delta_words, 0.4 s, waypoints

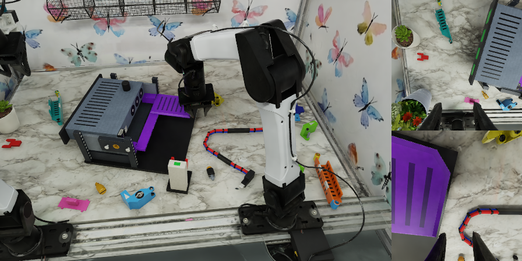R 3 596 643, 8 99 13, 99 -9 9, 35. L -429 384 565, -3 96 27, 100 0 9, 41. Camera 685, -1 72 69, 100 1 0

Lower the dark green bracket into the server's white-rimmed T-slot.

R right 81 up 3 near 26 tipnear 9 ccw 5 tipright 10 open 1 L right 0 tipaway 0 close 1
